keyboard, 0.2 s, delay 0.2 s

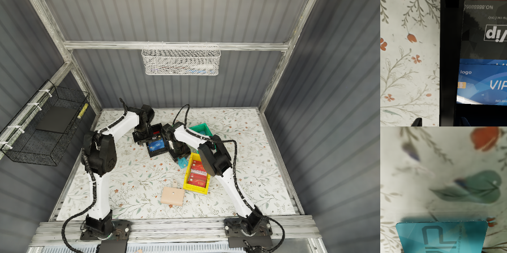R -49 858 468, 7 99 -9, 85 -1 53, 53. L -244 791 532, -4 100 3, 92 3 38, 33. Camera 871, 0 77 64, 100 0 0

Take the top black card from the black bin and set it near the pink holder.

R> x1 L> x11
